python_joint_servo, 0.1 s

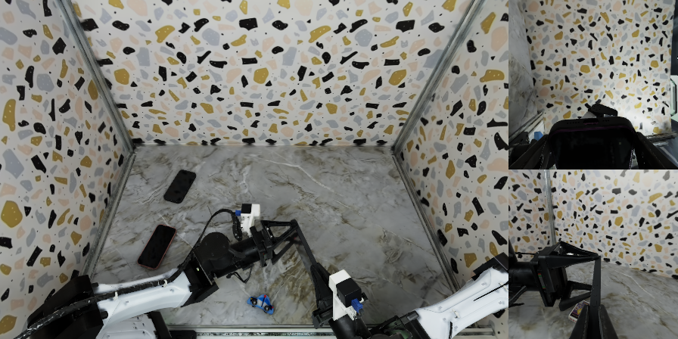R joints 113 51 36 11 91 2, 82 -77 316, 93 37 2, 37 -93 6, 9. L joints -55 69 28 46 13 -90, 182 -33 284, 36 -93 11, -7 9 99, 74. Camera -138 62 889, 65 -1 -76, 0 -100 1
right.servo_j([1.979, 0.893, 0.622, 0.186, 1.580, 0.029])
right.gripper.move(0.009)
left.servo_j([-0.963, 1.198, 0.489, 0.808, 0.235, -1.564])
left.gripper.move(0.074)

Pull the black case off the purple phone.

right.servo_j([2.037, 0.929, 0.611, 0.206, 1.550, 0.051])
right.gripper.move(0.000)
left.servo_j([-0.972, 1.240, 0.537, 0.785, 0.227, -1.553])
left.gripper.move(0.064)
